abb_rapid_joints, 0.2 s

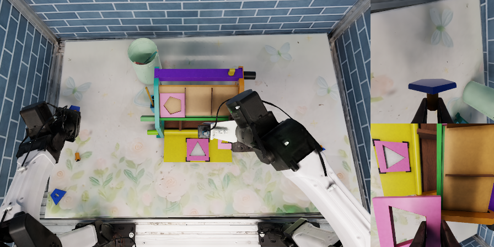R joints 35 93 94 -68 5 -58, 314 -103 233, 37 16 -92, 93 -1 37, 17. L joints 19 91 55 -17 10 -58, 391 405 104, 61 2 -79, 76 -31 58, 13. Camera 154 18 868, 26 2 -97, -1 -100 -2
T_ROB_R: MoveAbsJ [35.5,92.6,93.5,-67.6,4.6,-57.6], vmax, fine, tool0;
T_ROB_R: g_MoveTo 17.4;
T_ROB_L: MoveAbsJ [18.7,91.5,55.0,-16.8,9.6,-57.6], vmax, fine, tool0;
T_ROB_L: g_MoveTo 13.4;

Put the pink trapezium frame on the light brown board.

T_ROB_R: MoveAbsJ [38.5,102.4,106.7,-63.4,7.0,-56.1], vmax, fine, tool0;
T_ROB_R: g_MoveTo 0.0;
T_ROB_L: MoveAbsJ [22.3,99.8,65.8,-32.4,20.7,-73.2], vmax, fine, tool0;
T_ROB_L: g_MoveTo 0.0;
